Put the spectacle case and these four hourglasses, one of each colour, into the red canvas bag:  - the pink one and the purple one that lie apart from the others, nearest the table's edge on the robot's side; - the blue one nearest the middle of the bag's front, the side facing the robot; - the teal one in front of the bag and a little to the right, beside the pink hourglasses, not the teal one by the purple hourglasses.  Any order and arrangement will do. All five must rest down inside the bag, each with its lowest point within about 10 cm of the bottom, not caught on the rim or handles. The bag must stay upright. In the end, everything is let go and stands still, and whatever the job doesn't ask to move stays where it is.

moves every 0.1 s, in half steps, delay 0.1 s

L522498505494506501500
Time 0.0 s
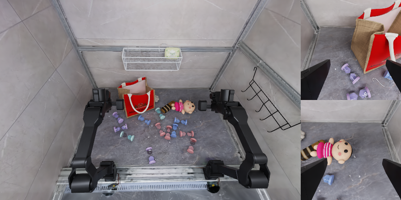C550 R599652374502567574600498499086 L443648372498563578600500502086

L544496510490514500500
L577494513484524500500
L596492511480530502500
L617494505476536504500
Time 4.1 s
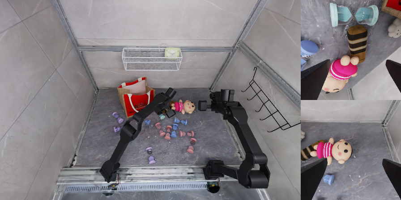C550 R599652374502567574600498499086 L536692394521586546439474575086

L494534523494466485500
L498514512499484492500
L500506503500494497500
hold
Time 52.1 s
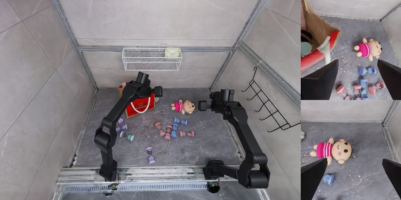C550 R599652374502567574600498499086 L514652384553572546585453476060

L522594410448500507500
L512596412447498511500
L501594410446496515500
L495592408448494517500
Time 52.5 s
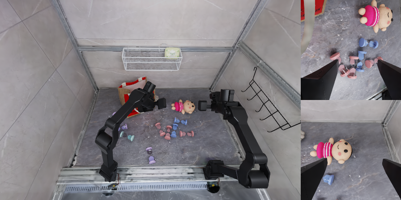C550 R599652374502567574600498499086 L516671365547587517588454494060

L486590403448492522500
L480586401449492525500
L471576396449490528500
L465570394449488531500
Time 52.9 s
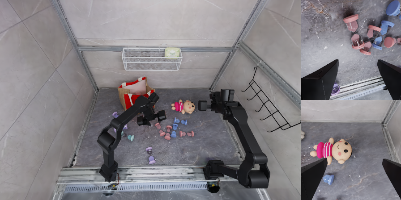C550 R599652374502567574600498499086 L512687345531594487595471513060

L461558399452488533500
L460550403455490533500
L467532427467492525500
L475522446476494519500
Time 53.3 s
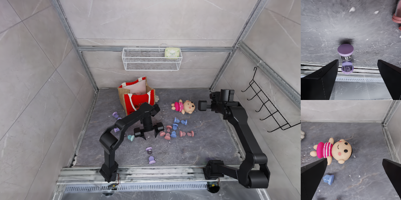C550 R599652374502567574600498499086 L504696326512591461597498525060

L487510474490498510500
L496504492
hold
hold
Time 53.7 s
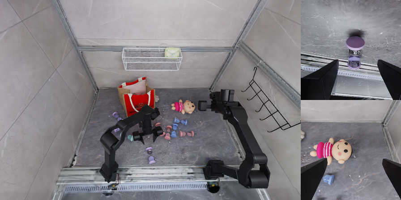C550 R599652374502567574600498499086 L503697323509590458597503526060

L501518496
L505536491
L504554485
L504562483
L504562483
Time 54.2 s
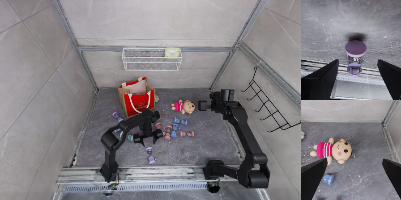C550 R599652374502567574600498499086 L503706321509590458597502526060

L504560483499500502500
L504544485
L503530487
L502514494501500498494
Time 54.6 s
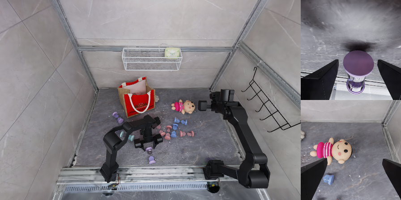C550 R599652374502567574600498499086 L504715318508590458597503525060

L501506498501500498494
L500500500500500500488
L500500500500500500488
L502498501500500500488
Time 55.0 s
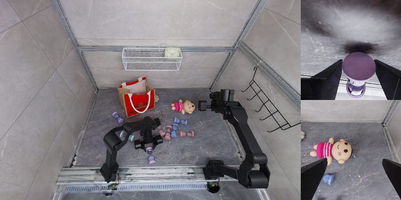C550 R599652374502567574600498499086 L504716317508590458597503525042

L500500500500500500488
L500500500500500500494
L500500500500500500488
L500500500500500500494
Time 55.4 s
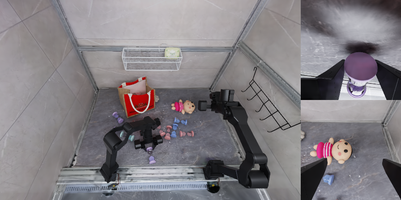C550 R599652374502567574600498499086 L504716317508590458597503525040

L500500500500500500494
L500500500500500500494
L500500500500500500504
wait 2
L513486519506500492500
L528474536513500484500
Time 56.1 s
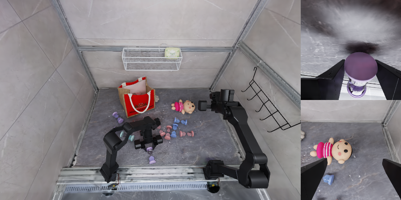C550 R599652374502567574600498499086 L505716318509591459597502526040

L545452562525502476500
L555438575531504471500
L556422589537502468500
L552416591538500469500
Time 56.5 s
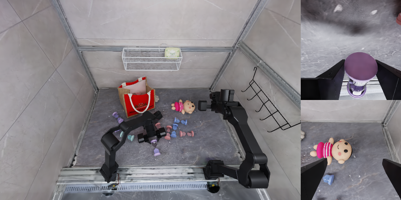C550 R599652374502567574600498499086 L515705332527593476595479522040

L544410592541500472500
L538406593543498473500
L528404592543496476500
L518400595542496477500
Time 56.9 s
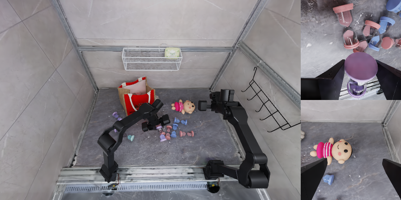C550 R599652374502567574600498499086 L523687351545589503588455514040

L508400592544496481500
L502400592545496483500
L494398590547494487500
L486398590547494489500
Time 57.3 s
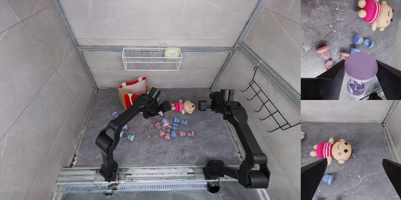C550 R599652374502567574600498499086 L525667371555578530582442500040

L475398588549494494500
L471396587549496496500
L460398584551494500500
L454398579552492503500
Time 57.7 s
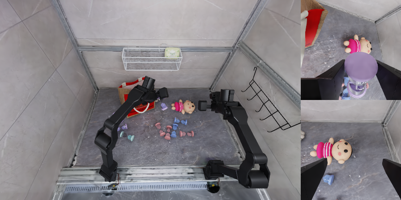C550 R599652374502567574600498499086 L519647389556561556580443483040

L443402577551488508500
L435402576550486512500
L423426576545484524500
L410444579543482533500
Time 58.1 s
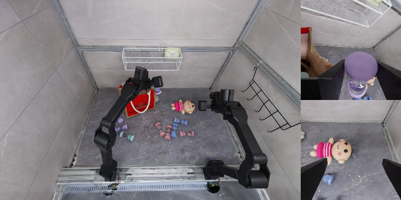C550 R599652374502567574600498499086 L507629405546542578586458472040

L404484577531482541500
L409516570517484545500
L434536552503490534500
L457538534497494523500
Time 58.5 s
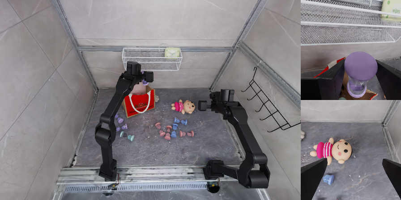C550 R599652374502567574600498499086 L489630419527540588596489476040

L483522515497498510500
L493506505
hold
hold
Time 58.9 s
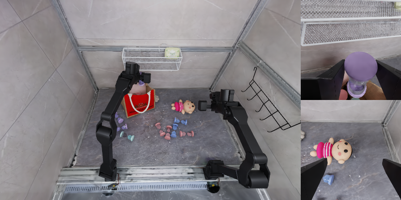C550 R599652374502567574600498499086 L487632421525543587597492476040

hold
hold
L492516506497498503500
L488530511494498508500
L485556516487498510500
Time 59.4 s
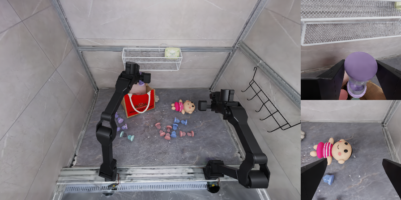C550 R599652374502567574600498499086 L486635422523545586597493477040

L482570516481498510500
L488584511477500507500
L495590506473500504500
L501582498474500500500
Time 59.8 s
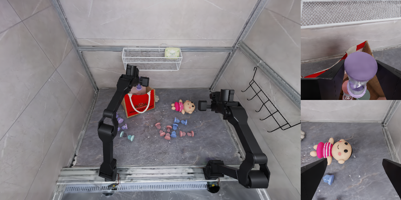C550 R599652374502567574600498499086 L483650423520558579598495479040

L502574494476500498500
L501554493481500498500
L502540494486500499500
L503520497493500499520
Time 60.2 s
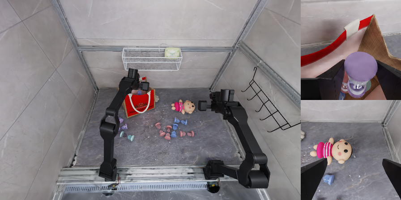C550 R599652374502567574600498499086 L483662422520568570598492480040

L500506500498500499520
L500502500500500500512
hold
hold
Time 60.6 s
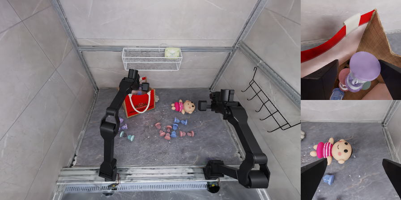C550 R599652374502567574600498499086 L483663422521569569598491480059

hold
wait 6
L494478488
L490458474499498502500
L485430455497498503525
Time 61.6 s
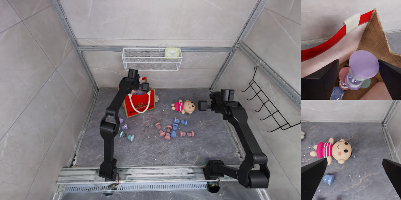C550 R599652374502567574600498499086 L483659419520569569598491480059

L482418439495498503525
L483434445495498503513
L486452457
L494480479
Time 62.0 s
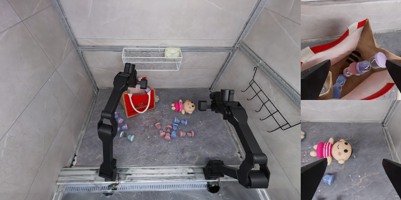C550 R599652374502567574600498499086 L479646410518572567598493482084

L498494493
hold
hold
hold
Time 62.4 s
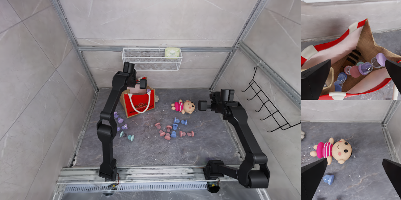C550 R599652374502567574600498499086 L479645409518572567598493482084

hold
L503520515499506507494
L509540530498512512494
L510558542499516517488
L512562546499518520488
L512560539499518520488
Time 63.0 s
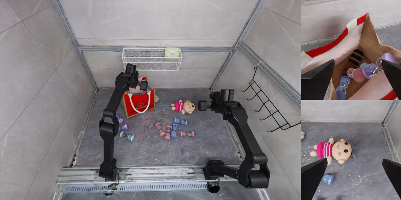C550 R599652374502567574600498499086 L481655416517574565596502472060

L513558529496518517488
L512532507498512509488
L512510489500506503493
L514498473500504500500
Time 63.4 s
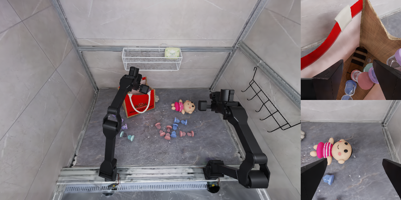C550 R599652374502567574600498499086 L483663418517576563593509463048

L519498464500506500500
L520500462500506500500
L519502464500506500500
L512502479
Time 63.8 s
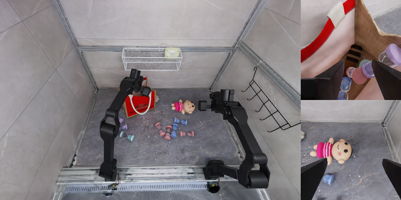C550 R599652374502567574600498499086 L486661411519576563591510460043

L503502493
hold
hold
hold
